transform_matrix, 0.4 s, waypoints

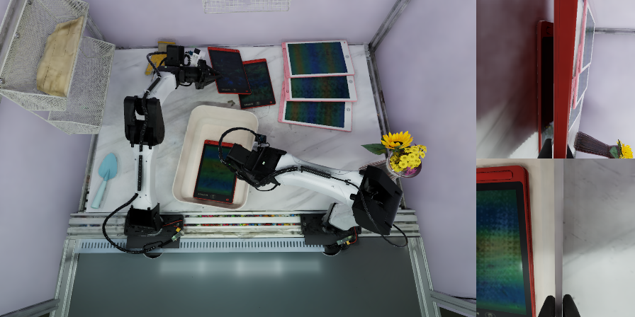R 169 -30 82, 22 12 -97, -17 -97 -15, 5. L 569 86 54, 21 -90 -38, 9 -37 92, 5. Camera -45 4 911, 30 1 -95, -1 -100 -1
right matrix: 0.961 -0.167 0.219 0.169 -0.196 -0.974 0.116 -0.030 0.194 -0.154 -0.969 0.082; gripper: 0.005
left matrix: 0.974 0.091 0.205 0.569 0.224 -0.373 -0.900 0.086 -0.005 0.923 -0.384 0.054; gripper: 0.005

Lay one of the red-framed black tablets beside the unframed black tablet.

right matrix: 0.947 -0.236 0.219 0.175 -0.258 -0.963 0.075 -0.036 0.194 -0.128 -0.973 0.067; gripper: 0.001
left matrix: 0.969 0.146 0.201 0.567 0.246 -0.457 -0.855 0.093 -0.033 0.878 -0.478 0.031; gripper: 0.020
